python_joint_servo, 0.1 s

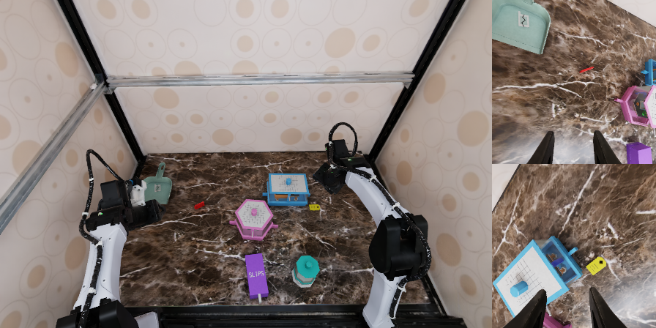R joints 9 112 101 -51 2 51, 482 -236 157, 47 4 -88, -60 -72 -35, 43. L joints 19 72 63 -48 23 -4, 320 343 198, 60 -21 -77, 14 -92 36, 36. Camera -109 38 907, 67 2 -74, 2 -100 -1
right.servo_j([0.158, 1.955, 1.769, -0.892, 0.037, 0.894])
right.gripper.move(0.043)
left.servo_j([0.333, 1.259, 1.104, -0.836, 0.405, -0.063])
left.gripper.move(0.036)

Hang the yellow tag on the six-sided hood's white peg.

right.servo_j([0.111, 2.040, 1.884, -1.088, -0.070, 1.062])
right.gripper.move(0.044)
